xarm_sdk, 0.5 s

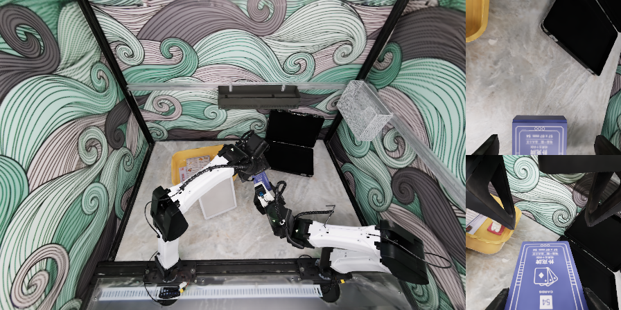R 262 -73 211, 97 18 -17, 23 -86 45, 60. L 326 -43 249, 42 -36 -83, 24 -84 49, 79. Camera -135 60 891, 65 -1 -76, -1 -100 0
right.set_servo_cartesian([261.9, -73.2, 211.0, 110.2, -61.0, 82.5])
right.set_gripper_position(555)
left.set_servo_cartesian([326.1, -43.4, 248.8, 149.8, -15.6, 24.6])
left.set_gripper_position(736)

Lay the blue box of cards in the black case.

right.set_servo_cartesian([306.6, -166.2, 140.8, 133.2, -54.1, 48.8])
right.set_gripper_position(529)
left.set_servo_cartesian([317.5, -24.1, 269.8, 151.6, -15.5, 23.0])
left.set_gripper_position(742)
